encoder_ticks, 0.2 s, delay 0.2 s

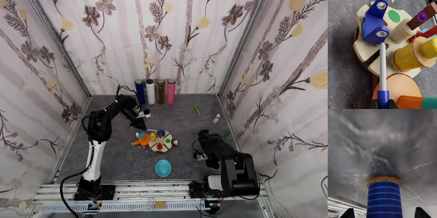R joints 1 76 34 -59 29 -68, 138 -381 39, -16 -49 -86, 95 -31 0, 61. L joints -17 137 117 -87 51 77, 352 59 91, -42 -66 -63, -88 13 45, 12. Camera -141 -59 877, 64 -1 -77, -2 -100 0
2065,2914,2438,1375,2375,1279,61,1854,3607,3380,1053,2624,2925,12

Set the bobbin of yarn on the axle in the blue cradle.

2065,2914,2438,1375,2375,1279,19,1854,3607,3380,1053,2624,2925,0
